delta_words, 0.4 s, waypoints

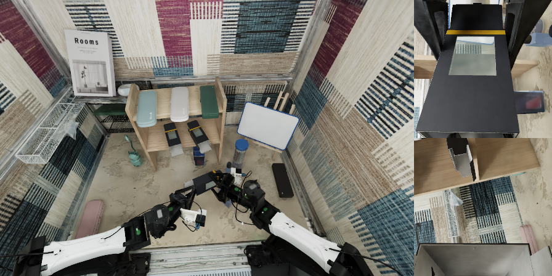R 17 668 330, -82 12 56, 0 98 -21, 61. L -58 660 280, 59 19 79, -2 97 -22, 31. Camera 900, 0 77 64, 100 0 0

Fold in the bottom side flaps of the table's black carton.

R left 1 up 1 near 2 ccw 1 close 3 L left 18 up 9 near 23 cw 1 close 1
